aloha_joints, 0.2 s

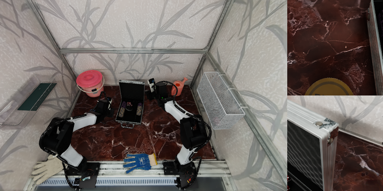R joints 18 99 71 1 -10 -5, 485 -122 212, 78 43 -45, 48 -88 -1, 57. L joints -19 96 49 0 -10 -5, 403 194 66, 68 -5 -73, -16 -98 -8, 46. Camera -123 -73 886, 64 -1 -77, -1 -100 0
[-0.329, 1.679, 0.849, 0.002, -0.179, -0.089, 0.49, 0.321, 1.724, 1.236, 0.012, -0.171, -0.089, 0.60]

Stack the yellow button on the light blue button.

[-0.246, 1.612, 0.735, 0.136, -0.155, -0.074, 0.44, 0.321, 1.724, 1.236, 0.012, -0.171, -0.089, 0.60]
